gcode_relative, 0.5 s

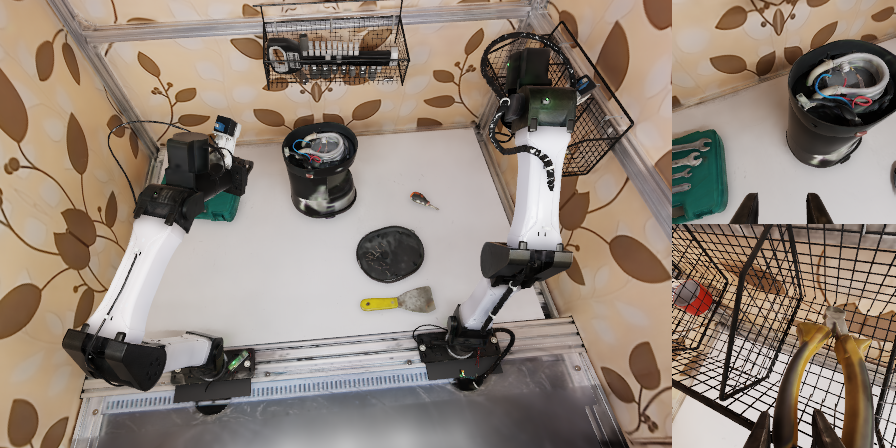R 335 -445 396, 42 -60 -68, -90 -38 -23, 24. L 355 173 337, 76 -35 -54, -42 -91 0, 27. Camera -190 -1 956, 52 -2 -86, -8 -100 -2

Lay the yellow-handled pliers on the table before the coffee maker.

T1 G91 G1 X0.3 Y-0.6 Z-0.9 A-0.1 B0.2 C0.1 S24.7
T2 G91 G1 X0.0 Y0.0 Z0.0 A0.0 B0.0 C0.0 S26.8
